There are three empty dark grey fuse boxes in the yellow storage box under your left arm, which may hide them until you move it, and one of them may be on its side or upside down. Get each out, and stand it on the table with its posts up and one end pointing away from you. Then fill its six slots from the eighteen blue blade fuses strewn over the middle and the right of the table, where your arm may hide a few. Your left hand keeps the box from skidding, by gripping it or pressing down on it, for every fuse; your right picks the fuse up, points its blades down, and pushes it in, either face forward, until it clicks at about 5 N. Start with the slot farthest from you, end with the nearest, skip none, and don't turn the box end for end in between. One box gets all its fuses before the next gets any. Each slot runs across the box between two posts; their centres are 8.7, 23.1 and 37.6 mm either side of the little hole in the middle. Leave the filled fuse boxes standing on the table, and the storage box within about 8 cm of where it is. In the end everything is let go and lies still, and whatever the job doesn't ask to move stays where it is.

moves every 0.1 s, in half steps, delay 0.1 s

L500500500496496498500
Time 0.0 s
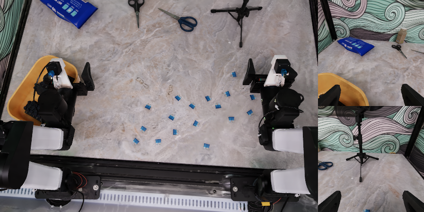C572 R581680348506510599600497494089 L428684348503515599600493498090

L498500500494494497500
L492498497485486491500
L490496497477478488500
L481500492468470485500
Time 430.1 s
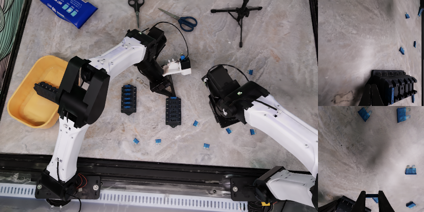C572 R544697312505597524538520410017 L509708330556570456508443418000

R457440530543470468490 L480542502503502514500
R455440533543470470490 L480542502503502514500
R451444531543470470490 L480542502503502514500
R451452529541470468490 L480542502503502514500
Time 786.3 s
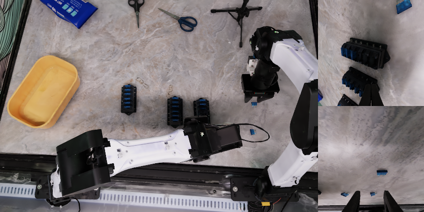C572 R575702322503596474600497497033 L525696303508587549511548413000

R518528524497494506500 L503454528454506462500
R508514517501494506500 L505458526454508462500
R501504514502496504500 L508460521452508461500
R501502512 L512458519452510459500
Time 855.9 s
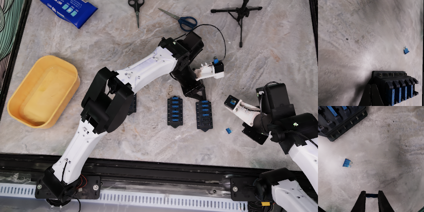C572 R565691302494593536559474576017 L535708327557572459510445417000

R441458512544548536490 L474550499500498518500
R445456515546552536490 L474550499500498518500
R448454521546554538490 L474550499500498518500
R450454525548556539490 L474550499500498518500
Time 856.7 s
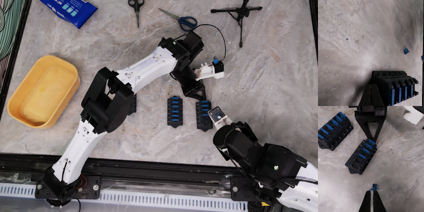C572 R545688297487575565583473548002 L535708327557572459510445417000

R464452538553558551505 L474550499500498518500
R466450538555556553500 L474550499500498518500
R500500500500500500500 L474550499500498518500
R500500500500500500500 L474550499500498518500
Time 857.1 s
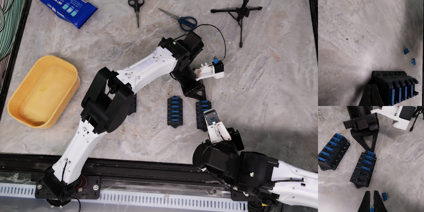C572 R540689298494563577593475528004 L535708327557572459510445417000

R504494500 L474550499500498518500
R494488503507500505500 L474550499500498518500
R494486505507502507500 L474550499500498518500
R495482507507502507500 L474550499500498518500
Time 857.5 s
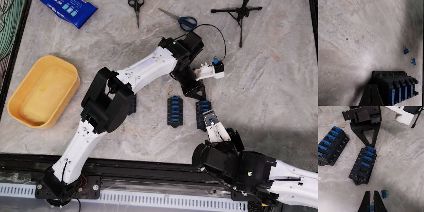C572 R541691298495566575591473530004 L535708327557572459510445417000

R495482507507502509500 L474550499500498518500
R493478509507502509500 L474550499500498518500
R493476507507502509500 L474550499500498518500
R495470507507502507500 L474550499500498518500
R495462507507502507500 L474550499500498518500
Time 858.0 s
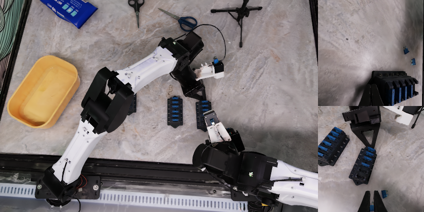C572 R541691298495566575592473530004 L535708327557572459510445417000

R494456505505498506500 L474550499500498518500
R494450505504494504500 L474550499500498518500
R498458500500482496500 L474550499500498518500
R502468496495470488500 L474550499500498518500
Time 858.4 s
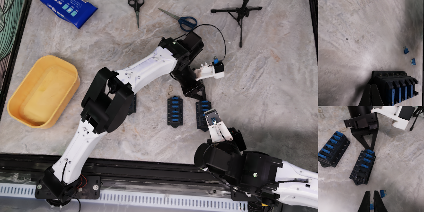C572 R541687297493566575591474531004 L535708327557572459510445417000

R503478494490460481500 L474550499500498518500
R505484493488454477500 L474550499500498518500
R503490494485448475500 L474550499500498518500
R501492492485444475500 L474550499500498518500
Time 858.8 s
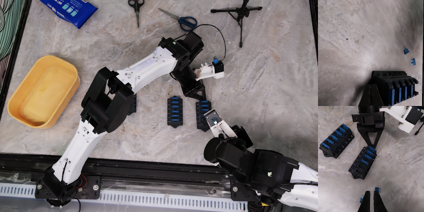C572 R543686296488571569583469547004 L535708327557572459510445417000

R499494494486442477507 L474550499500498518500
R498494496486440479507 L474550499500498518500
R498498498486438479511 L474550499500498518500
R496498498486436481507 L474550499500498518500
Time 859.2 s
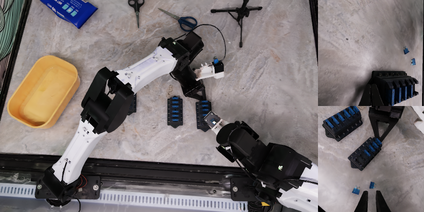C572 R547688296484580558566465567012 L535708327557572459510445417000

R494500501486434481510 L474550499500498518500
R492500503488434483507 L474550499500498518500
R492504505488434481510 L474550499500498518500
R495506507488434483507 L474550499500498518500
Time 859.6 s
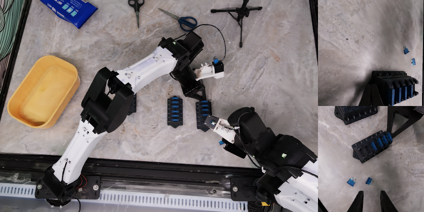C572 R550691296481587545544467584025 L535708327557572459510445417000

R497506510488436483508 L474550499500498518500
R497508512488436485505 L474550499500498518500
R497510512490436485500 L474550499500498518500
R497512512490436485500 L474550499500498518500
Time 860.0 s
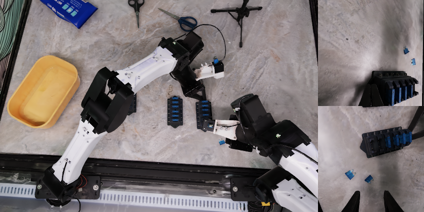C572 R552695297482594529517474595033 L535708327557572459510445417000

R499512512490438485500 L474550499500498518500
R499512512490440485500 L474550499500498518500
R499514512490444485500 L474550499500498518500
R499514510491448487500 L474550499500498518500
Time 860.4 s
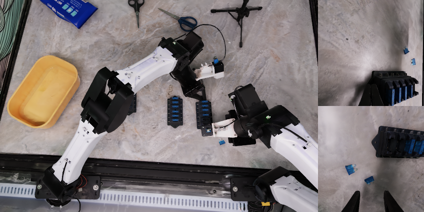C572 R553700298486598516488482598033 L535708327557572459510445417000

R499508510493458491500 L474550499500498518500
R499506510493464493500 L474550499500498518500
R499504512495468492500 L474550499500498518500
R499506510495468490500 L474550499500498518500
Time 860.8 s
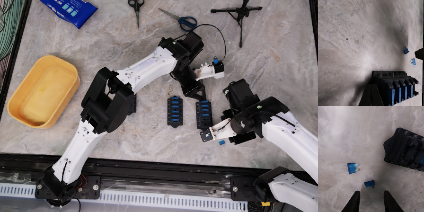C572 R553703299490599508468489594033 L535708327557572459510445417000

R501502508497474492500 L474550499500498518500
R501500508497478492500 L474550499500498518500
R501500508497480494500 L474550499500498518500
R499498506498484496500 L474550499500498518500
